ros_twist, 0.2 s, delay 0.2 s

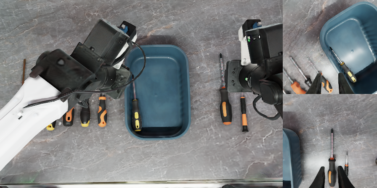R 313 -227 115, 32 5 -95, 1 -100 -5, 23. L 310 54 122, 22 -25 -94, -52 -85 10, 30. Camera 159 -1 777, 16 0 -99, -1 -100 0

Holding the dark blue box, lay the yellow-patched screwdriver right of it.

right_twist: {linear: {x: 0.000, y: 0.000, z: 0.000}, angular: {x: 0.00, y: 0.00, z: 0.00}}
right_gripper: {position: 0.024}
left_twist: {linear: {x: 0.070, y: -0.064, z: 0.002}, angular: {x: 0.01, y: -0.01, z: -0.74}}
left_gripper: {position: 0.030}
